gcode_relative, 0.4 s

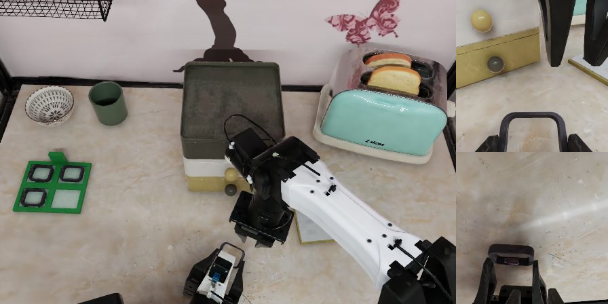R 288 -55 119, -12 17 -98, -37 -92 -11, 23. L 264 -11 62, 89 -40 -22, -42 -90 -8, 49. Camera 5 0 867, 54 -1 -84, 1 -100 2

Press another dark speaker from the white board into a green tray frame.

T1 G91 G1 X11.0 Y-30.6 Z-1.6 A-2.0 B-9.2 C4.0 S22.9
T2 G91 G1 X17.8 Y49.3 Z4.3 A-0.1 B2.6 C3.1 S34.3
